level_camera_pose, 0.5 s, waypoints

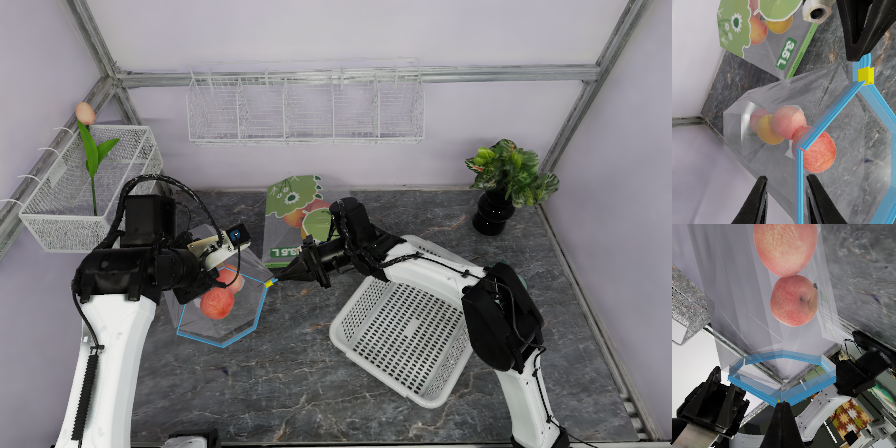R -113 670 424, -93 21 -30, 35 77 -53, 1. L -233 588 392, 12 81 57, 49 45 -75, 25. Camera 872, 0 77 64, 100 0 0
R472667356407521470535577447001 L442647348512581557549545425025

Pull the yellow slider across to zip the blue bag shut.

R472667356407521471534578447000 L467655339499559581533577445053
